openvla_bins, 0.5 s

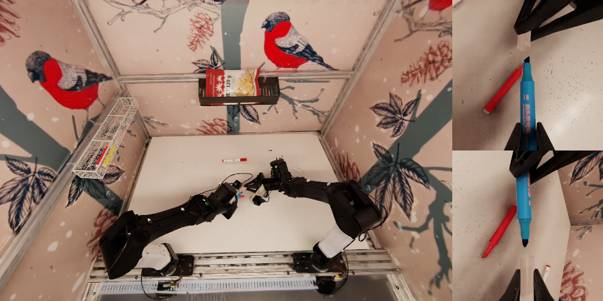R 102 175 876, -84 21 50, -42 -83 -36, 14. L 23 238 821, 39 18 90, 75 51 -42, 14. Camera 881, -1 -64 -77

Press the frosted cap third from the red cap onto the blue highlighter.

128 130 125 128 128 126 0 128 128 128 128 128 128 0
